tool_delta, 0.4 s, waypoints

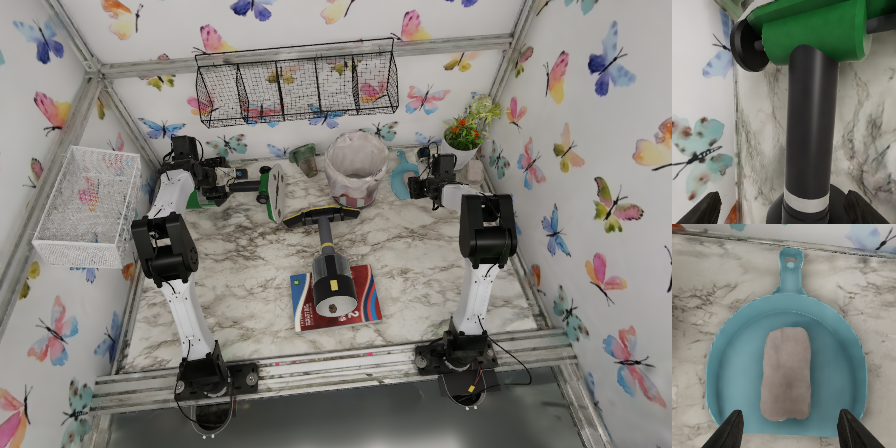R 251 904 745, -17 68 72, 97 -1 23, 61. L -352 841 714, 29 77 57, 8 58 -81, 73. Camera 970, -2 84 55, 100 2 0

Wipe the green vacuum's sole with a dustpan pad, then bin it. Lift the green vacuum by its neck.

R498500502502498500499 L505508501496504501499
